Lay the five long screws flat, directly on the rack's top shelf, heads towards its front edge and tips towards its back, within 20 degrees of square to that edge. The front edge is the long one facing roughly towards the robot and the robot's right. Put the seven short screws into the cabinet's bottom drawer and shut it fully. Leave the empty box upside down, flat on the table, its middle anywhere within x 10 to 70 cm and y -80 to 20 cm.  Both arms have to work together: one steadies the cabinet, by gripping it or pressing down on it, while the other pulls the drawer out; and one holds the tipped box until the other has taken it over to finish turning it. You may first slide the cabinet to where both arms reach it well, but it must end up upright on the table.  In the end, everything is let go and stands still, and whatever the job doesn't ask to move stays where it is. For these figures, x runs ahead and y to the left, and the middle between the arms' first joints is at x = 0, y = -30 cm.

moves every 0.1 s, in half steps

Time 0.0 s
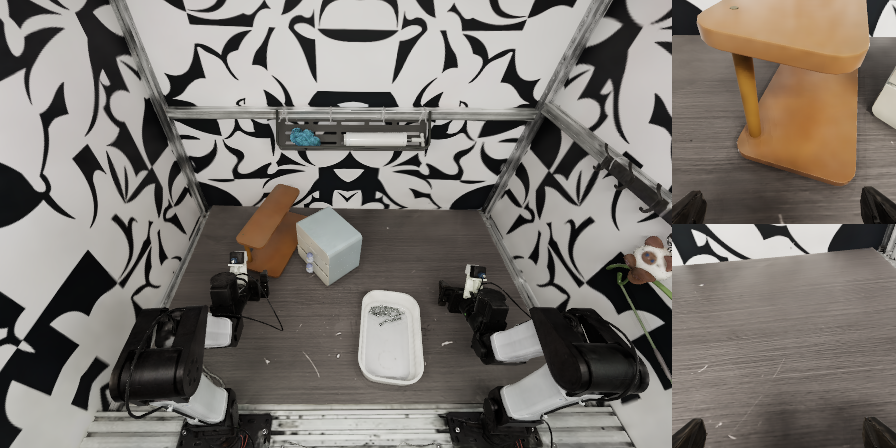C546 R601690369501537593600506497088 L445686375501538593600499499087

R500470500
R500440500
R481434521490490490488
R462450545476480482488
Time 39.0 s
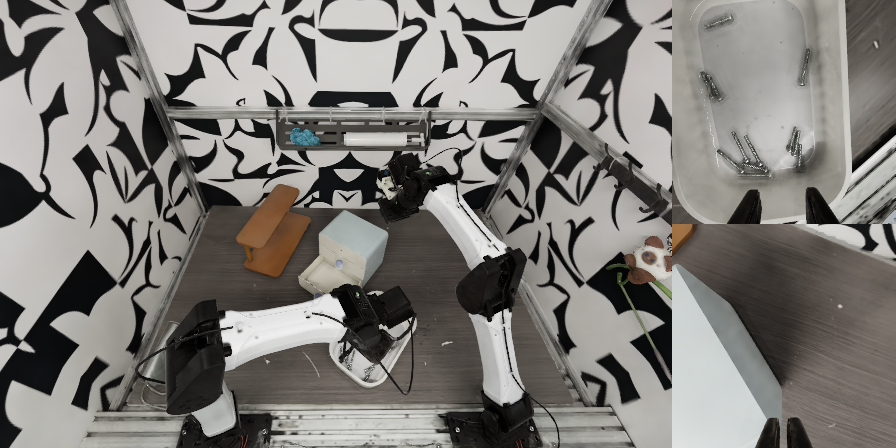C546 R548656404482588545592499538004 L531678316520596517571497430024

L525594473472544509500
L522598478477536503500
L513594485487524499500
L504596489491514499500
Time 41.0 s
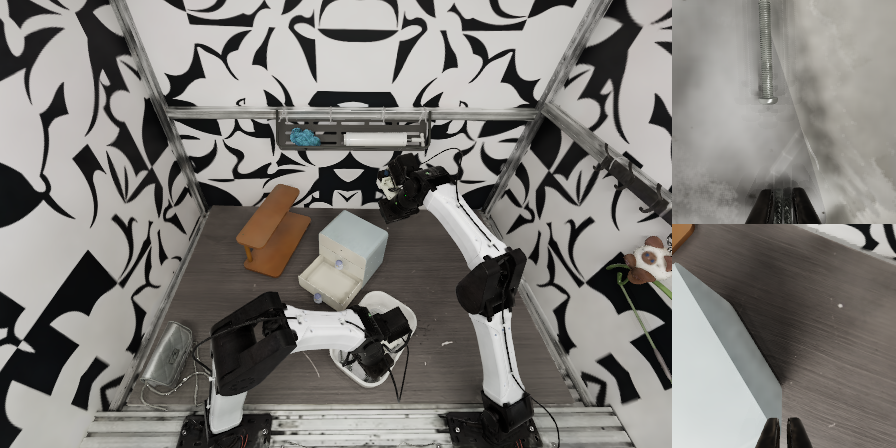C546 R548656404482588545592499538004 L535705314521598504557491419008

L488514493497500505491
L489514491497500505493
L489504491497500505493
L488496493497500505493
L488470493497500505493
L491446492
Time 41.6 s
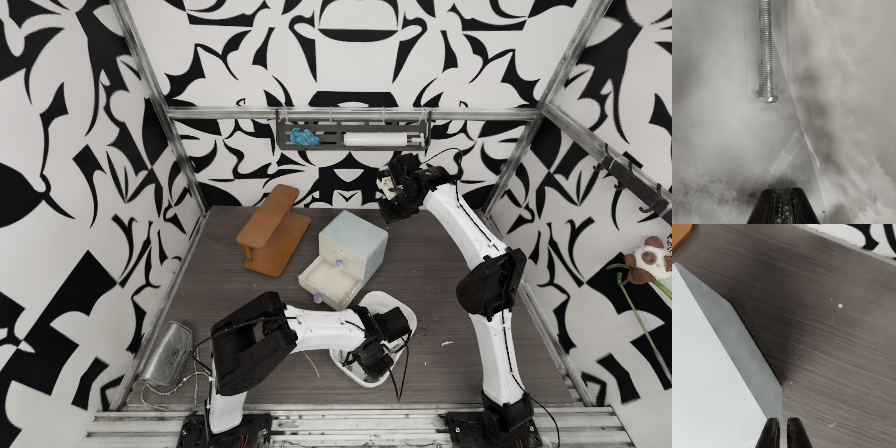C546 R548656404482588545592499538004 L534705313519598503558491419008

L494412494
L503380499
L508376502504500493493
L503388499503500495493
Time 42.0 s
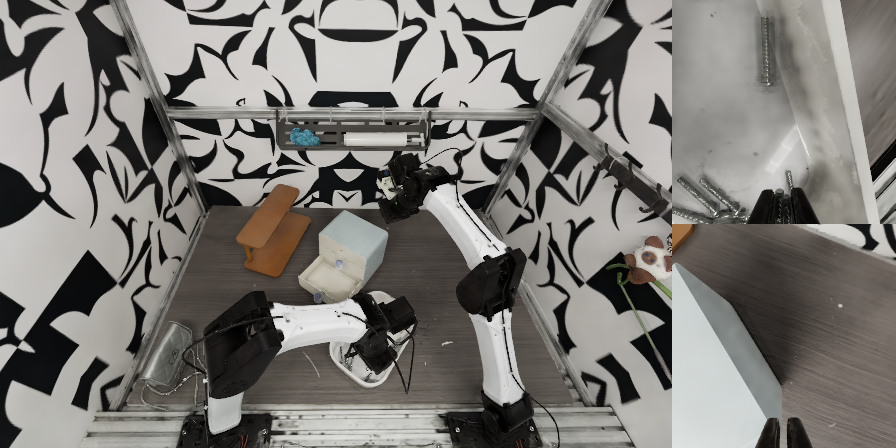C546 R548656404482588545592499538004 L535693313518598502558491419007

L494428494
L494454494
L495466497
L500466500
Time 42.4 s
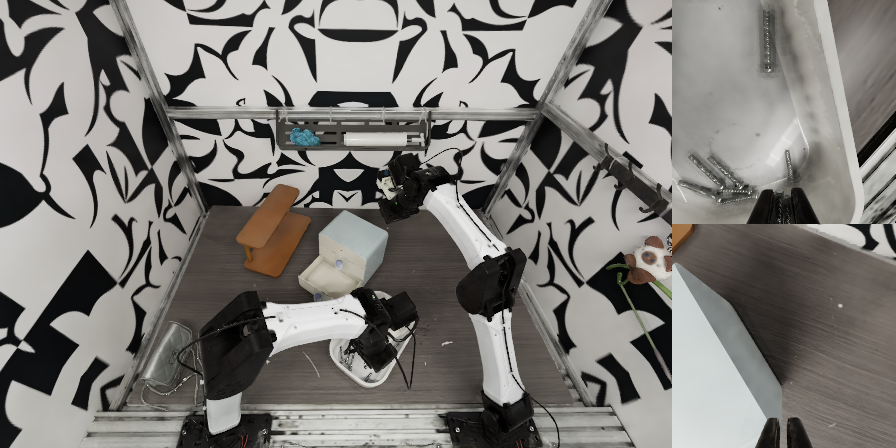C546 R548656404482588545592499538004 L533690313515599501558491419007

L506466501504500493493
L508466502504502493493
L510468503505500491493
L507474504504500493493
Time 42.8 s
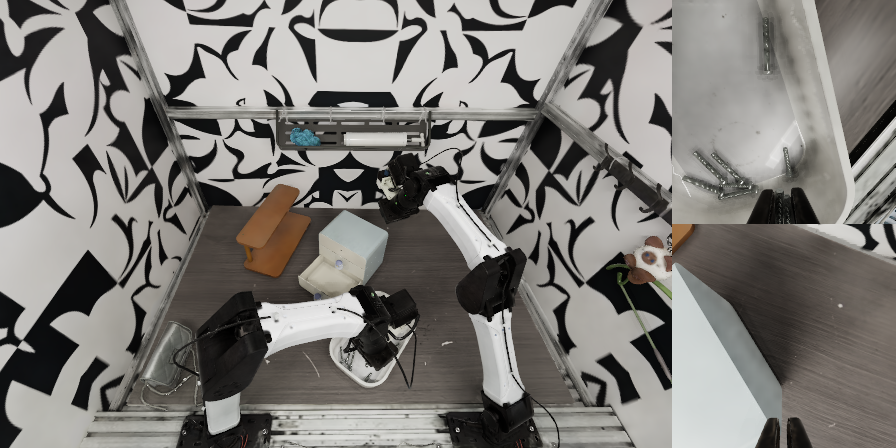C546 R548656404482588545592499538004 L534686313518598502558491419007

L503486502
hold
hold
L500504500
L500504500
L500504500
L500504500
L500504500
L500504500
L500504500
L500504500
L500504500
L500504500
L500504500
L500504500
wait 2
L496486530499472502493
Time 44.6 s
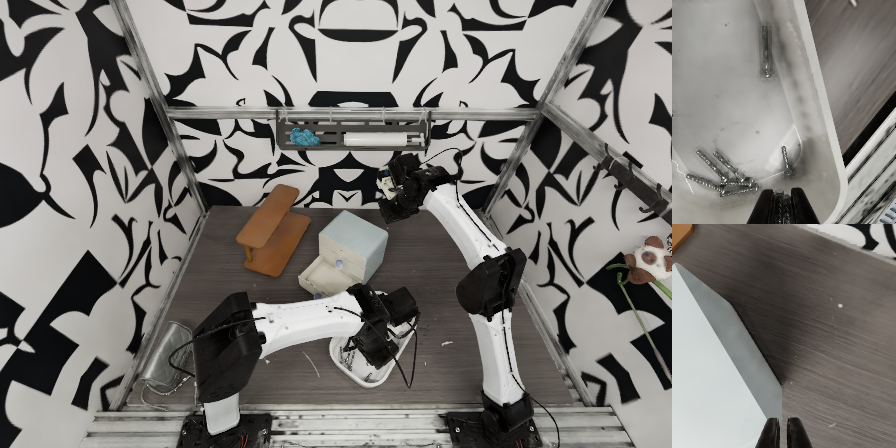C546 R548656404482588545592499538004 L534685313519598502558491419007

L494466563497444501493
L486458596497416501493
L474458617499396502493
L457474618497388505493
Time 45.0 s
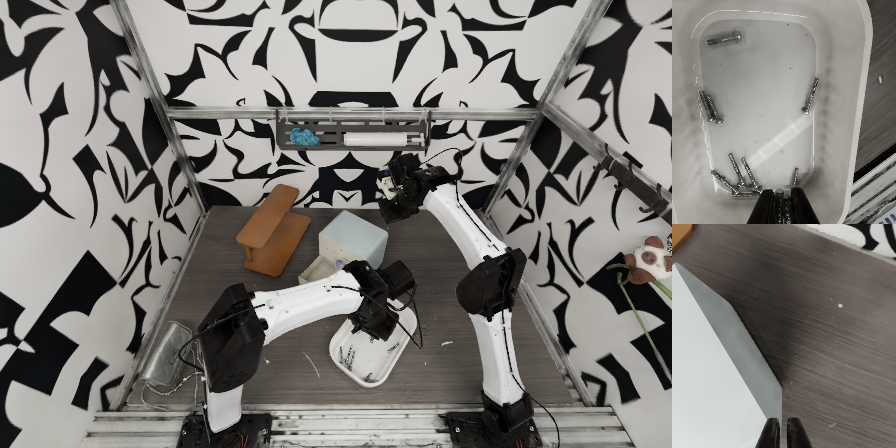C546 R548656404482588545592499538004 L535679326521598508580488441007

L448484613496382507493
L440492613495380504493
L436492611499380502493
L427498610500380500493
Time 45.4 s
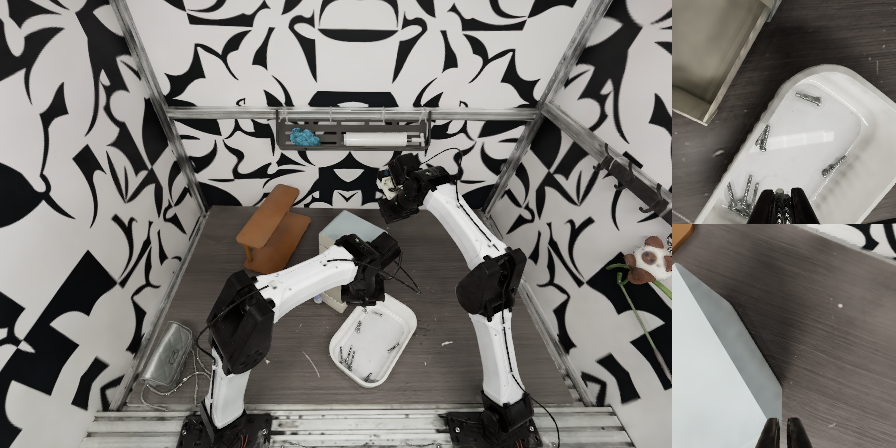C546 R548656404482588545592499538004 L528676347513598516599487502007

L425502609503380499493
L420512606504378498493
L414522605505378496493
L421542586506394497493
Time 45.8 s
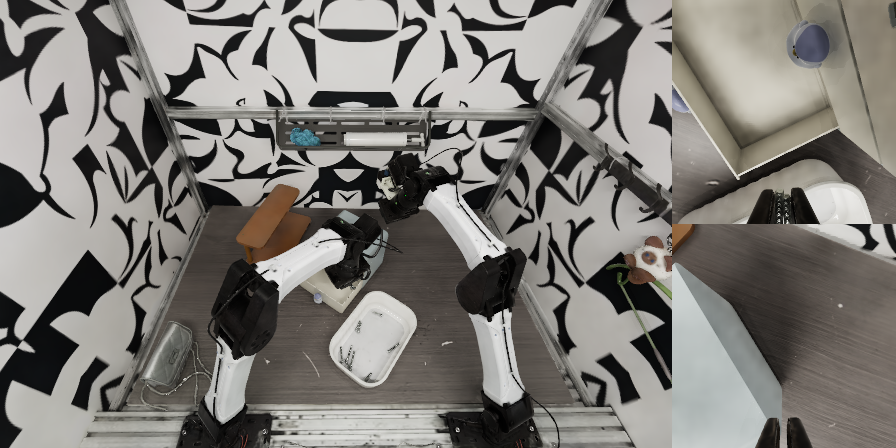C546 R548656404482588545592499538004 L516678364504598522581484557007

L429556572508408498493
L459572548507440500493
L478586526504464500493
L492586518503482502493
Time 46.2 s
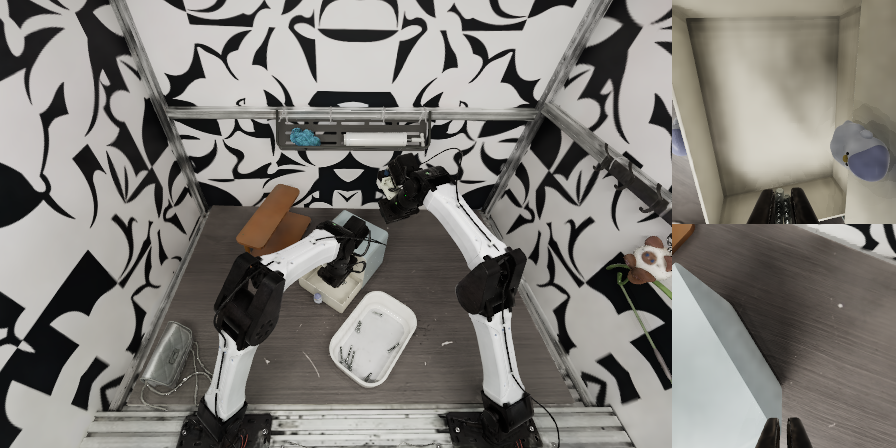C546 R548656404482588545592499538004 L511689370499597523561482577007

L495578516505490503493
L497562517505492503493
L494552515505494503493
L491534511504494505514
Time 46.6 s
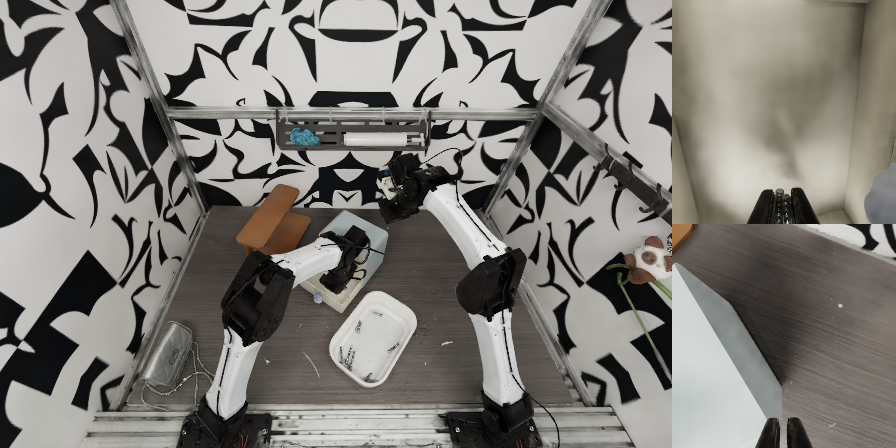C546 R548656404482588545592499538004 L512697372499597525559481578008

L488522505501496505508
L486514504501496505506
L484514500500496507500
L483502497500496507500
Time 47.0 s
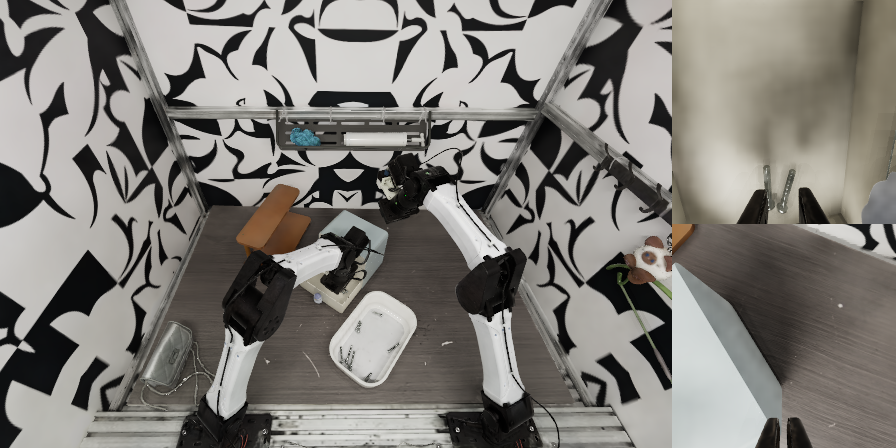C546 R548656404482588545592499538004 L512698373500597526559479578016

L480490495500496507500
L480468491499496506500
L481448489499496506500
L482420492
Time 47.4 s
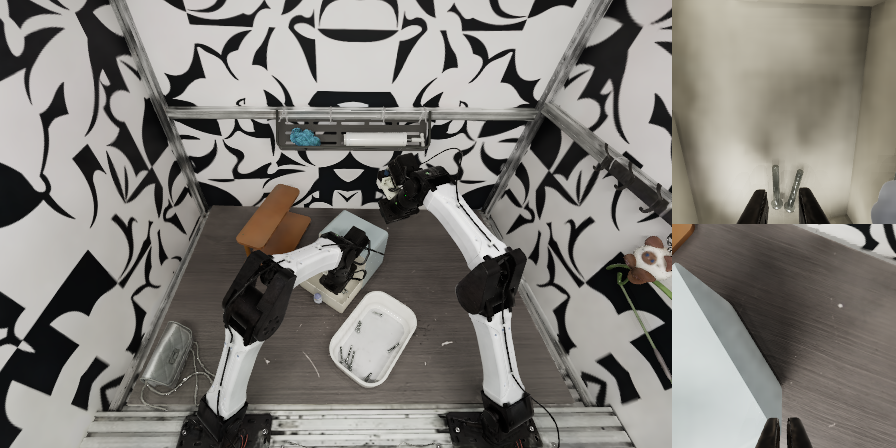C546 R548656404482588545592499538004 L511697372498597524559482579016

L483398493
L502410457502526508500
L517430418498554515500
L530452376495586525500
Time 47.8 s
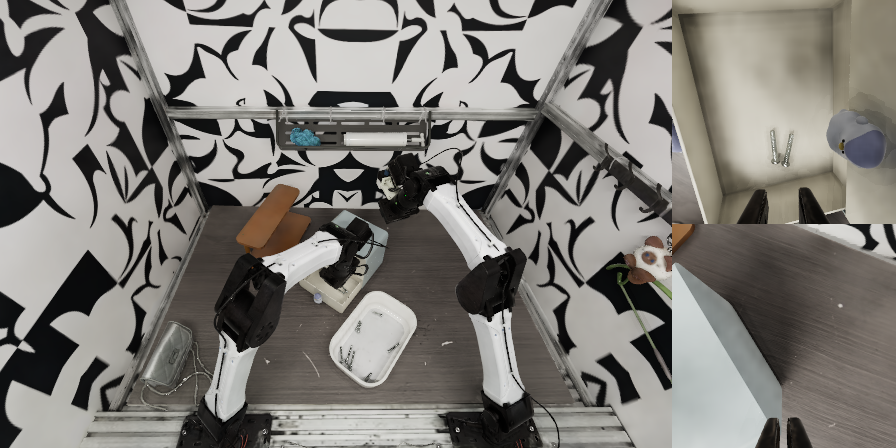C546 R548656404482588545592499538004 L513686367499597525568482571016

L539468349491608532500
L528474343492618534500
L514472351494620534500
L499476361495618532500
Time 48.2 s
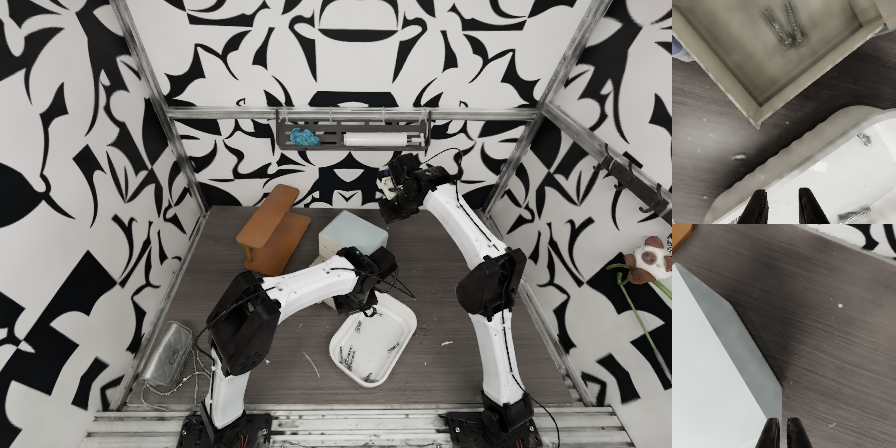C546 R548656404482588545592499538004 L521684342498598521598497521016

L490482369495616532500
L483498398498596527500
L478514423499578522500
L479510460501548514500
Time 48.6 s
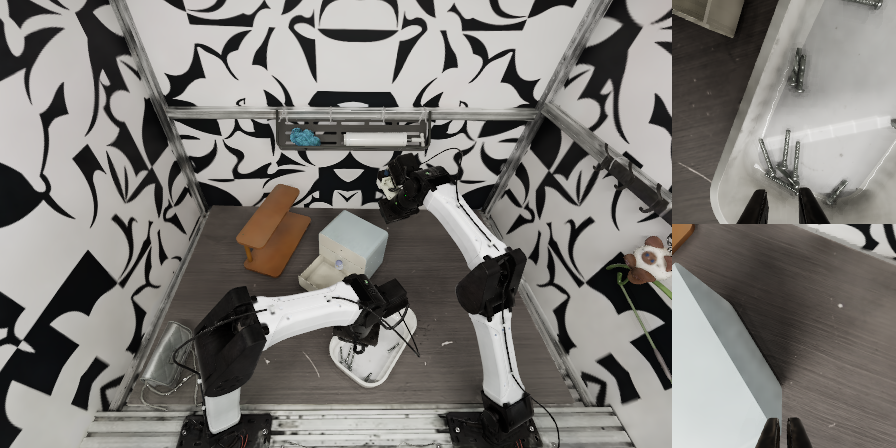C546 R548656404482588545592499538003 L521685326496598518597508478016

L489498487503528506500
L497486501506514501500
L496484502505508499500
L495484501505506499500
